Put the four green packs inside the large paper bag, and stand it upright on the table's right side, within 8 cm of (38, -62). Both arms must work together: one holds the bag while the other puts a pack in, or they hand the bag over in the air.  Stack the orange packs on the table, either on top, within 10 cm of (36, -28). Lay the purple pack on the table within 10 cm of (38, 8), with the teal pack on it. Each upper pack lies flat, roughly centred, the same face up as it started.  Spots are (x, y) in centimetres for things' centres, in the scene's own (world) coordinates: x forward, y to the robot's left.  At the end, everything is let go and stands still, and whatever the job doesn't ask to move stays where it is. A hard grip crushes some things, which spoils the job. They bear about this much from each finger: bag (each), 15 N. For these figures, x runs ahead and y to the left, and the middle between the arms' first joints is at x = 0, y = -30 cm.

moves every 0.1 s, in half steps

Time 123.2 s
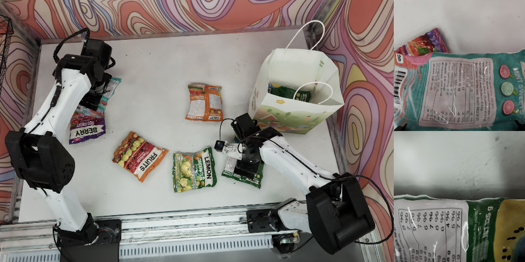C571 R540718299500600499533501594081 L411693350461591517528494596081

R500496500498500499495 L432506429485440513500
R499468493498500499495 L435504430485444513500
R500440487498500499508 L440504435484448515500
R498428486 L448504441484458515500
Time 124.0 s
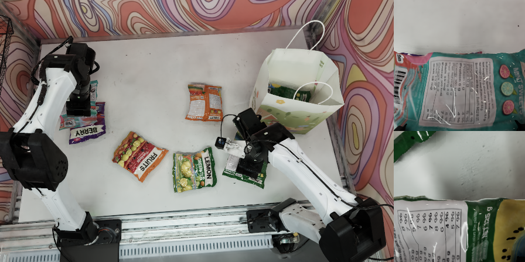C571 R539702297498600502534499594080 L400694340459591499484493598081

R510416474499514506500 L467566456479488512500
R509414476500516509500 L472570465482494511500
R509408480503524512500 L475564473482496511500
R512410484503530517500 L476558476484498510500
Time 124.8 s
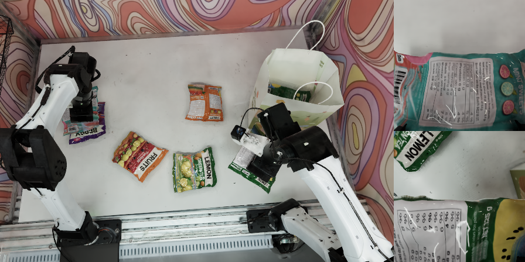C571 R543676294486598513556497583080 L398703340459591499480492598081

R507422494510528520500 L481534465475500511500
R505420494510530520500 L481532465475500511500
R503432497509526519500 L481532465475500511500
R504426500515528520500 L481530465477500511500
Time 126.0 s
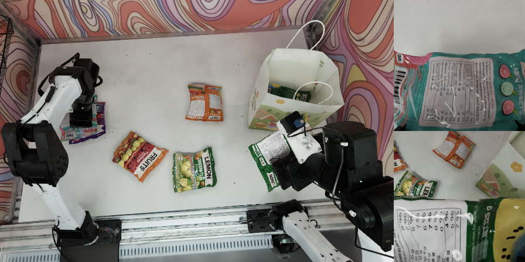C571 R548640290472581551587498550080 L396707335454588489480502598081

R509428518526530516500 L502496505
R515428529524532515500 L502498505
R522420539528538515500
R517424539527532513500
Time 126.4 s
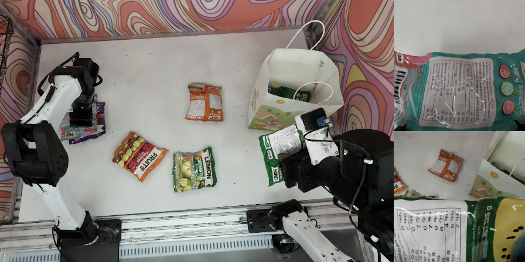C571 R551630290475574562593501537080 L396707335454588489480501598081

R522434563524530509500
R525442584523530508500
R528440606525530507500
R523440617526522506500
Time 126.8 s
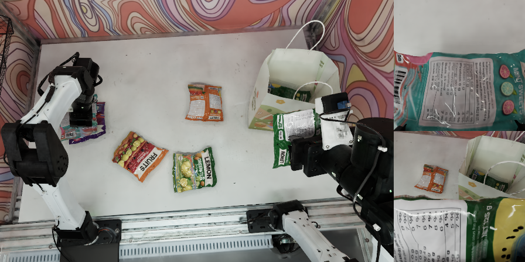C571 R556626298485572568598502519080 L396707335454588490480501598081

R522440618527516504500
R522438618529514500500
R515444595529508500500
R518444594529508498500
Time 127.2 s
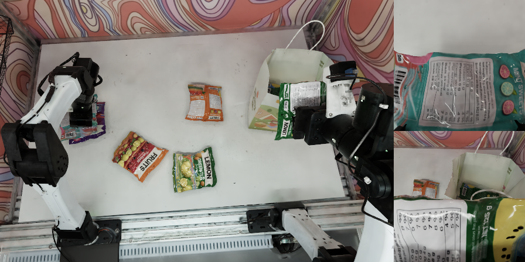C571 R560624311491570571599502511080 L396707335454588490480501598081

R524444600529512498500
R529438608529516498500
R522442594528512497500
R526444596528514497500
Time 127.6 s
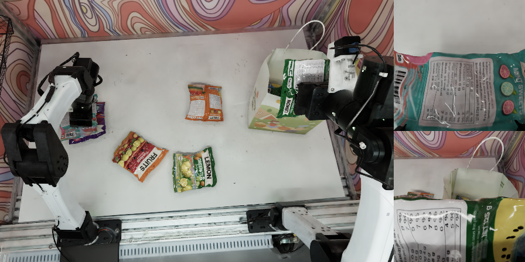C571 R562622323494568573600502506080 L396707335454588490480501598081

R532444597528518497500
R538440604528520497500
R534444593528518497500
R531448585526518497500
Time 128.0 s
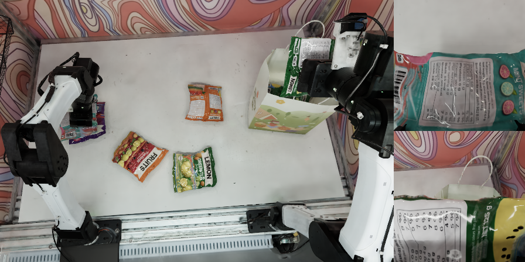C571 R566620334500566575600501499080 L396707335454588490480501598081

R528448573526516497500
R527444570526516497500
R527448565526514497500
R525454560523512498500
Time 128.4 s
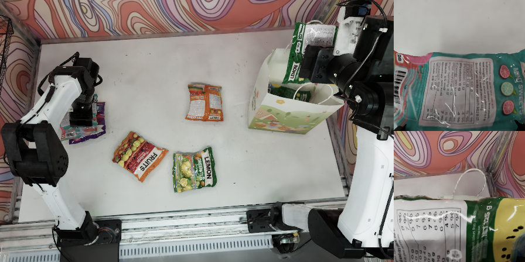C571 R568618340504564576600501494080 L396707335455588490480501598081

R524456553521512497500
R521456549521510497500
R518456548521510497500
R518458546521510497500
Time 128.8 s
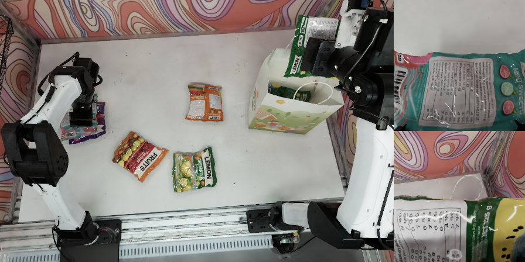C571 R570617343506564577600501492080 L396707335455589490480501598081

R520458547521510497500
R517460543521508497500
R515460538521508497500
R513460533521506497500
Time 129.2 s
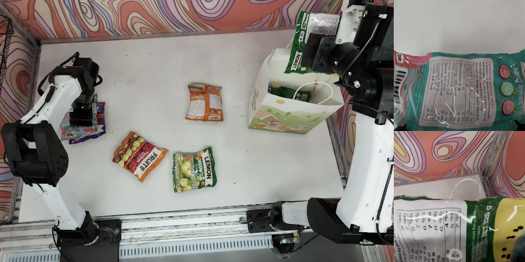C571 R570617345507563577600501490080 L396707335455589490480501598081

R513460530520506496500
R513460530519506498500
R513460530519506498500
R510466527517506497500
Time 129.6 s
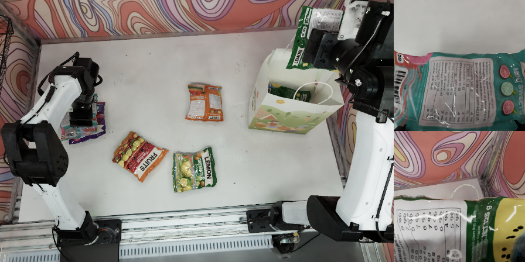C571 R571615347509561579599500489080 L396707335455589490480501598081

R509476519514504498500
R505482513510502498500
R500490509506500501500
R500496504
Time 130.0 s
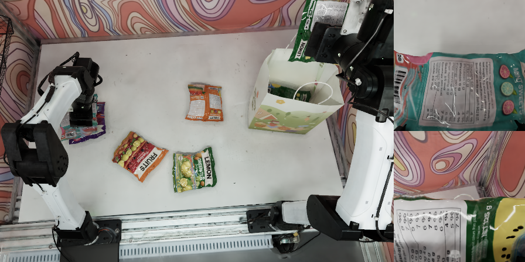C571 R572612349510556582599500487080 L396707335455589490480501598081

hold
hold
hold
hold
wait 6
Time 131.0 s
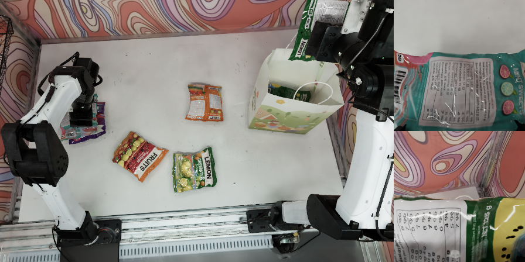C571 R572612350510556582599501487080 L396707335455589490480501598081

hold
hold
R499534497493500501500 L500500500500500500514
R500564496487500500500 L500500500500500500513
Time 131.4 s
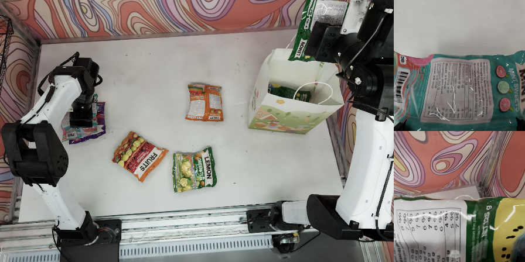C571 R572614350510558581599501488080 L396707336455589490480501598089

R500574496484500501500 L500500500500500500508
R501572494487500500500
R499562493493500501500
R500552491495500502500
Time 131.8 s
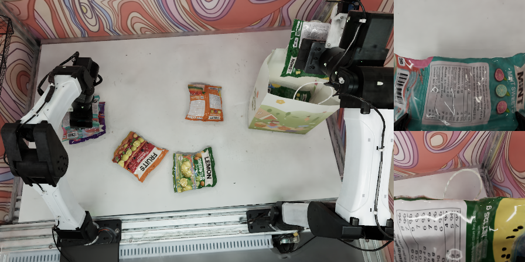C571 R572630349509568573599500488080 L396707336455589490480501598093

R500554491495500502500 L505472498
R500558496494500504500 L512444499
R499556493493500501500 L513434500
R500556496490500502500 L519424493499500502500
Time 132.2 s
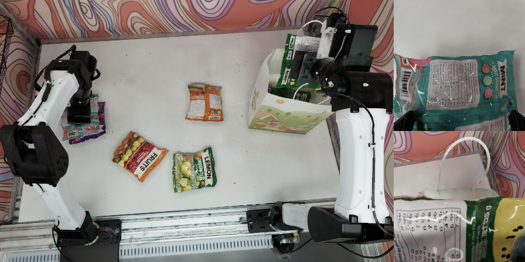C571 R572641348509573567599500487080 L396700338455589492480498598093

R499554497488500503500 L524418487496502500500
R499548497488500503500 L522424481495502502500
R498562499480500504500 L534436485495518502500
R498578504471500504500 L546454482492532503500
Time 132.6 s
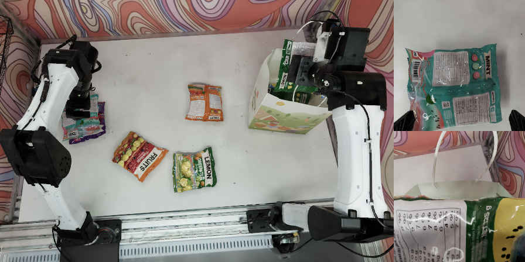C571 R573647349508577563599501487080 L401691339454589495484498599093

R498598504463500505500 L554470488494544504500
R499606497455500506500 L554476492498552504500
R497602488460500506500 L547486498500554504500
R498594481464500506500 L545492508504556506500
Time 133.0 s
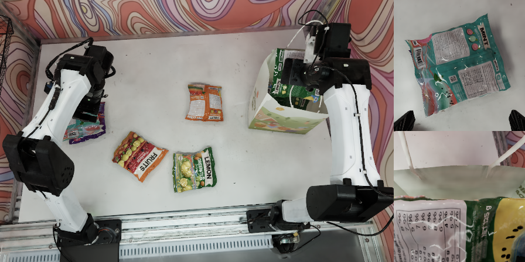C571 R573661351506587549599501486080 L411689337454589503509501600093

R497588474476500504500 L547494517506558505500
R496594470481498502500 L551496519506558505500
R496598470486498502500 L552492522509558504500
R497584474 L552492522509558504500
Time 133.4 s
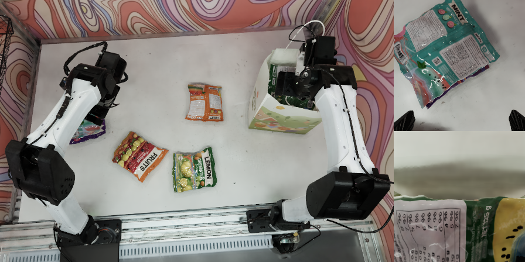C571 R572678348505592538599501486080 L419691338456589515537502593093

R498542486 L552492522509558504500
R497510492507498499500 L553490524509560504500
R499488497508498497514 L555492523510560502500
R499488493505498498514 L558492522510560502500
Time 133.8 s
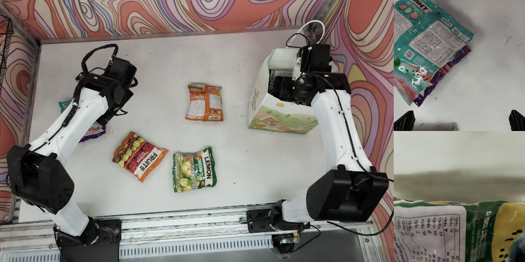C571 R572681348505591541599501486089 L427692340461588528561502579093

R498496486501498498508 L560492523509560500500
R496502480 L564492523510560498500
R497476479498496499500 L562492522508556497500
R499450482501496498500 L560492519508552497500
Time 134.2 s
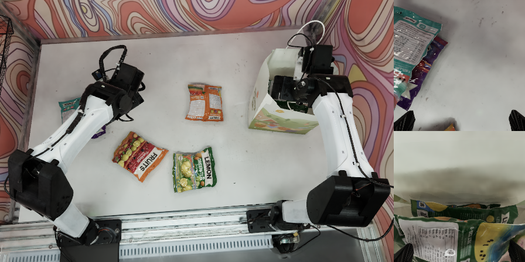C571 R572679348504590543599502486093 L433694341468588536579504562093

R500436487503494499500 L552490520509544495500
R498416490510494498500 L548490516509542495500
R499410488512494497500 L548488516509542495500
R499410484512494497500 L551488515509542495500
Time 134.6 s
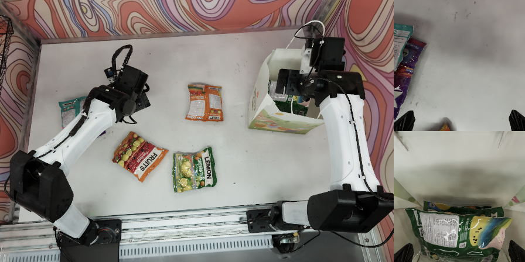C571 R572666348505586550599501488093 L440695343477588542590504542093

R498410486514496498500 L553488514509542495500
R498412486514496498500 L551488513509542495500
R498412486514498498500 L551488513510542493500
R499438488510498498500 L541484512510532493500
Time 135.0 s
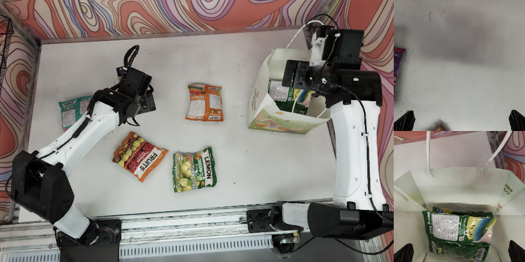C571 R572651347505580559599501489093 L446696344484588545597504525093

R499436488512498497500 L542482513510532493500
R500434487512498497500 L545482512510534493500
R498416490517498497500 L551484513510538492500
R498430490514498498500 L543486511510532492500
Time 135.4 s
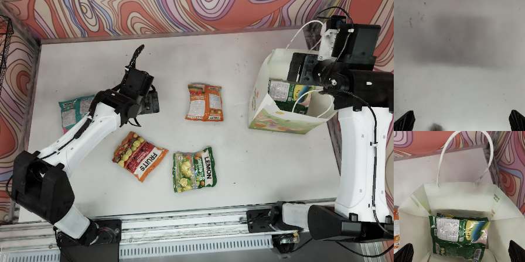C571 R572639347506574567599502489093 L450696345492588547599504511093

R486436478514498498500 L545488512510534492500
R475444464512498499500 L550488512510538492500
R468440461513498500500 L553486514510540492500
R456454449511500501500 L556488513509542491500
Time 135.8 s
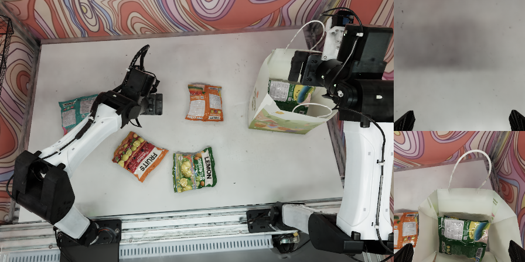C571 R568630342504569573600502492093 L455697346500588548600502496093

R451478440505504503500 L556490513508542493500
R446500431501506503500 L558492514508542493500
R465516451495508502500 L549494514508534493500
R471520453495510502500 L551494515509534491500
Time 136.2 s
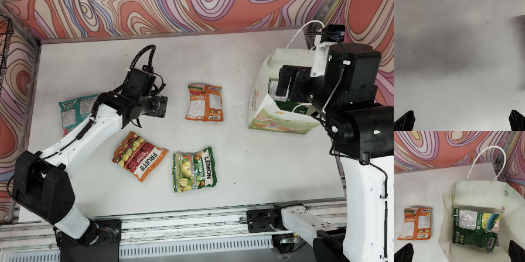C571 R559626332501565576600505495093 L459696346508588547598502480093

R466522454495510502500 L553498518509536491500
R453524441495508502500 L560500519509538491500
R471516453497510501500 L551498519508532493500
R475512453497514501500 L553494518509534491500
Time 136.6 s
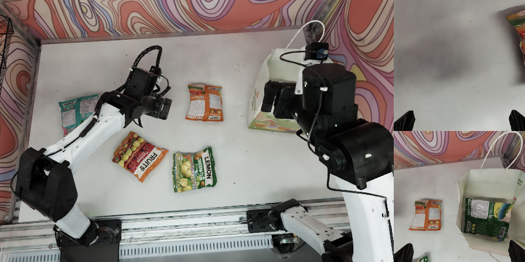C571 R550627324498565576600507496093 L463698346515588545594501466093

R472516452498514499500 L557490520509536491500
R454520441496510498500 L561492521510540489500
R476520456496514498500 L552492520509532491500
R484520458496518498500 L552494515507534490500
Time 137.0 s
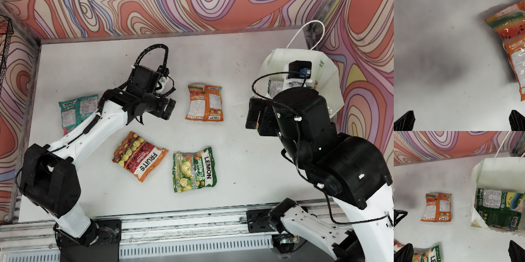C571 R541628315495565576599510498093 L468698348523588543588500453093

R479524455495518496500 L557494515507536490500
R462530445495512496500 L561494515507540490500
R478526461496514494500 L552496511506532492500
R484538473491516491500 L551498508506534492500
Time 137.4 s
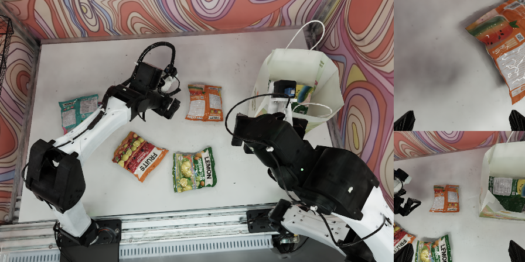C571 R533631307493566574599512498093 L473699349529587540581499441093

R479552475485514489500 L553498509506538492500
R462564467481508489500 L558498509504542491500
R474554475485508489500 L548498507504534491500
R481560484482506487500 L549500503504534491500
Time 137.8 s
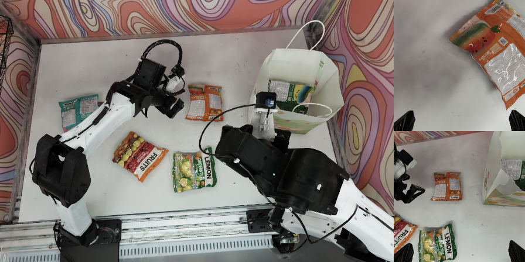C571 R527638302495573569599511496093 L478699351536586536572499430093

R481568489477504487500 L552500502503536493500
R469584486472498485500 L559500505504542491500
R473568487475496486500 L549500503502534492500
R467568487476494491500 L547500498502534492500
